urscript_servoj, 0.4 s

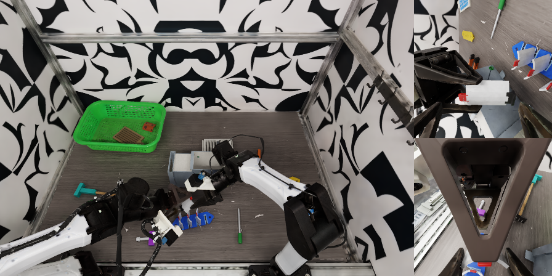R joints 31 93 65 -47 -60 -75, 200 -15 166, -34 81 -48, 92 40 3, 44. L joints -51 60 37 -7 12 100, 185 17 174, 35 -78 -52, -19 49 -85, 88. Camera -108 -57 884, 62 -1 -79, -1 -100 1
servoj([0.5337, 1.6281, 1.1421, -0.8262, -1.0519, -1.3070]) # right
rq_move(130) # right
servoj([-0.8892, 1.0537, 0.6418, -0.1229, 0.2134, 1.7461]) # left
rq_move(5) # left

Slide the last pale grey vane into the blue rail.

rq_move(255) # right
servoj([-0.8403, 0.9638, 0.6621, -0.2717, 0.2512, 1.7691]) # left
rq_move(6) # left
